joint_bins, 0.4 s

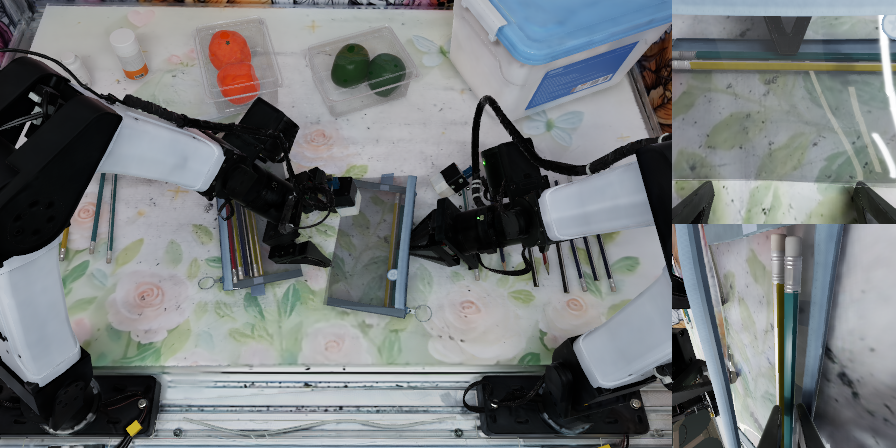R joints 14 93 26 2 -46 33, 226 -126 17, 11 77 -63, -10 -63 -77, 11. L joints -36 112 54 -8 39 54, 245 -9 14, -11 -68 -72, -99 16 0, 90. Camera -119 -8 704, 48 -2 -88, 0 -100 2

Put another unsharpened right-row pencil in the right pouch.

106 106 143 47 138 82 27 128 128 128 128 128 128 245
